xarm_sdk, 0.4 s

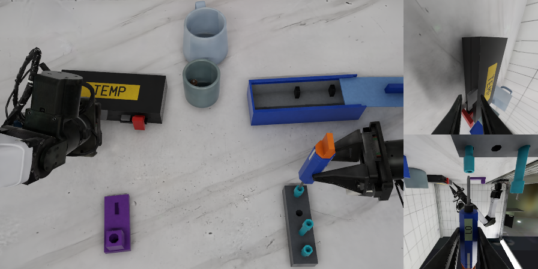R 255 -176 148, 1 97 -25, -100 1 0, 28. L 402 211 47, 67 -6 -74, 74 -5 67, 30. Camera 10 -4 703, 47 1 -88, 0 -100 -1
right.set_servo_cartesian([254.9, -176.0, 148.2, -179.3, 75.3, -90.1])
right.set_gripper_position(255)
left.set_servo_cartesian([402.4, 211.0, 46.8, 137.9, 0.9, 85.4])
left.set_gripper_position(271)

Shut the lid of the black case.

right.set_servo_cartesian([254.6, -176.0, 148.3, -180.0, 75.3, -90.8])
right.set_gripper_position(207)
left.set_servo_cartesian([404.4, 207.6, 40.7, 134.0, 0.8, 85.4])
left.set_gripper_position(259)
